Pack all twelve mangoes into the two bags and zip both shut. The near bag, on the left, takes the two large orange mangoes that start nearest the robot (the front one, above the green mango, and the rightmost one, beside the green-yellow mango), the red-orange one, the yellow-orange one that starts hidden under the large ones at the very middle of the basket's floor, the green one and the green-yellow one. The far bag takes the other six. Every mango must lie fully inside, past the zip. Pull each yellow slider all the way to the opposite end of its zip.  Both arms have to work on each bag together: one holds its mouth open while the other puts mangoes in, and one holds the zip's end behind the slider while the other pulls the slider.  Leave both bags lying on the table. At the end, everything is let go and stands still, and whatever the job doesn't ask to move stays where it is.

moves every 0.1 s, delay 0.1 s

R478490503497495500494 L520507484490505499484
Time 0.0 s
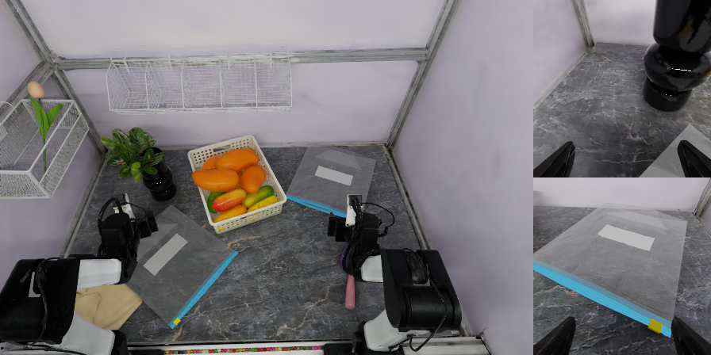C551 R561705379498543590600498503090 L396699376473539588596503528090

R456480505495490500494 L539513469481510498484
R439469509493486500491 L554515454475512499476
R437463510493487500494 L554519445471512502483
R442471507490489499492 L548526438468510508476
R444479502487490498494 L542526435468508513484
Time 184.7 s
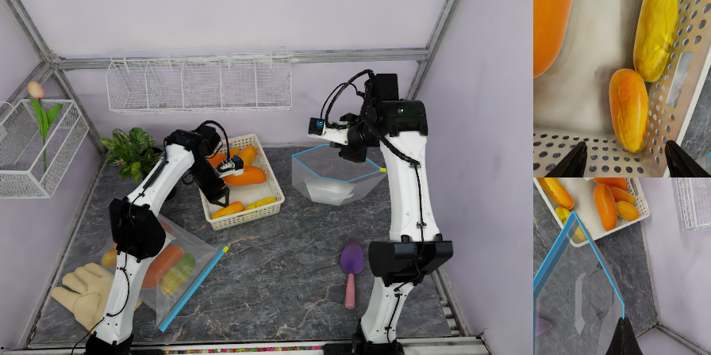C551 R541637387464578551519452586001 L463695386527596497552483416067

hold
hold
hold
hold
hold
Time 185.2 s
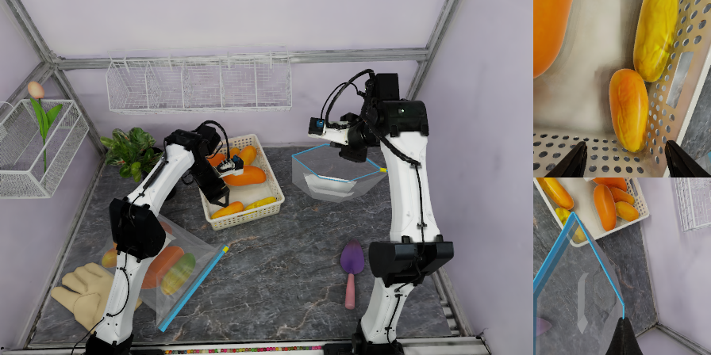C551 R541637386464578551519452586001 L463695386527596497552483416067

hold
hold
hold
hold
hold
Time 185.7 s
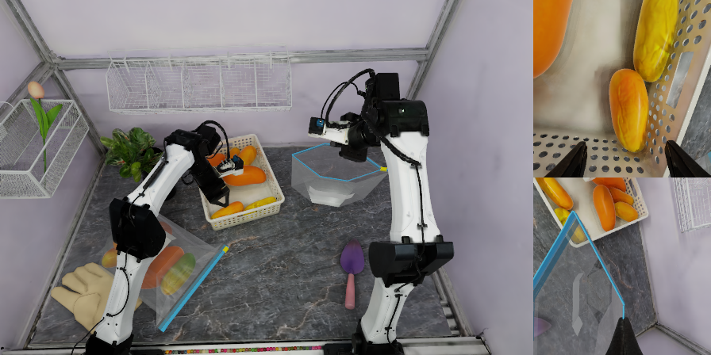C551 R541637386464577552519452586001 L463695386527596497552483416067

hold
hold
hold
hold
hold
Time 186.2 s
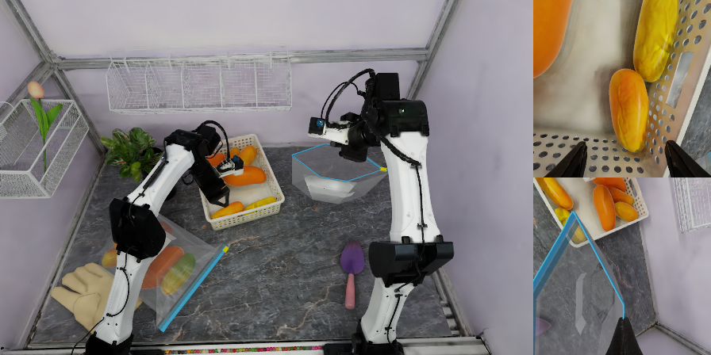C551 R541637386464578552519452586001 L463695386527596497552483416067

hold
hold
hold
hold
hold
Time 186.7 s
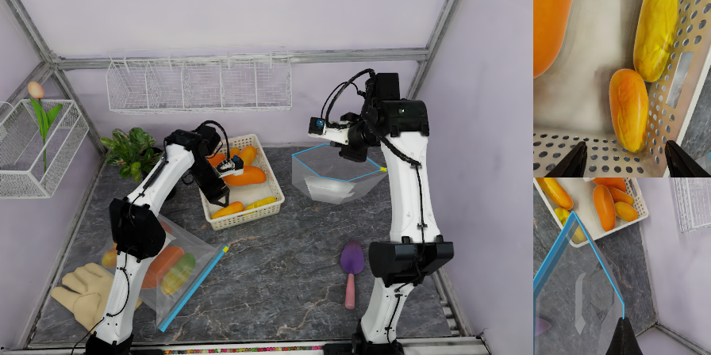C551 R541637386464578552519452586001 L463695386527596497552483416067

hold
hold
hold
hold
hold
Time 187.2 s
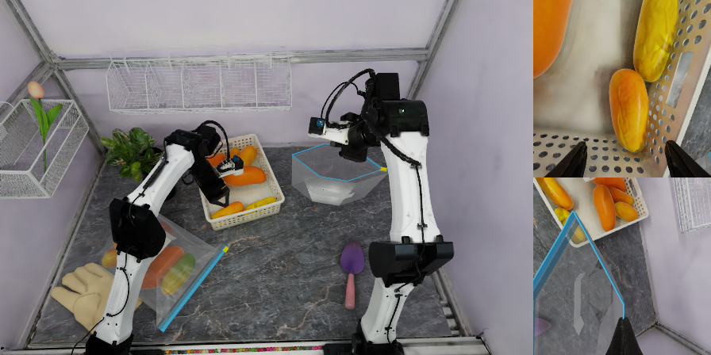C551 R541637386464578552519452586001 L463695386527596497552483416067

hold
hold
hold
hold
hold
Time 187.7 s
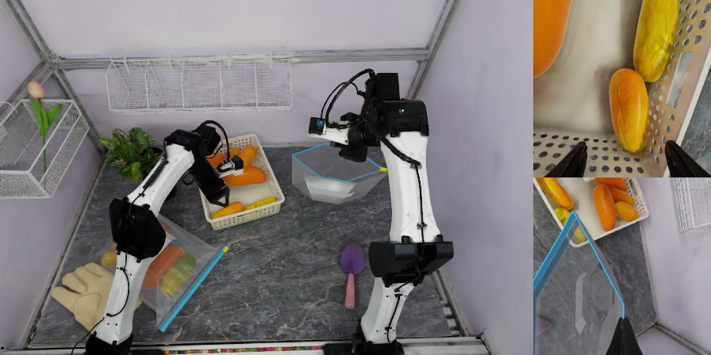C551 R541637387464578551519452586001 L463695386527596497552483416067

hold
hold
hold
hold
hold
hold
